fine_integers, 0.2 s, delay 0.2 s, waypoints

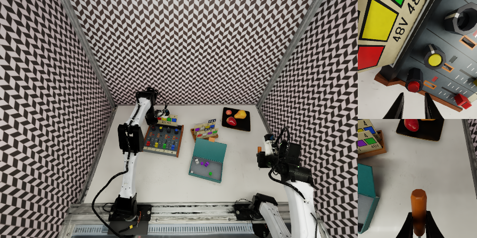R 214 -333 184, 65 0 -76, 0 -100 0, 15. L 478 235 100, 5 0 -100, -94 -34 -5, 27. Camera -123 71 879, 64 0 -77, -1 -100 0
21425,-33292,18424,29438,35,10926,1519,47830,23488,10042,-25513,17868,-693,2696

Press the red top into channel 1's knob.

21421,-33301,18426,29336,49,10977,0,47917,23456,10018,-25472,17854,-728,2290
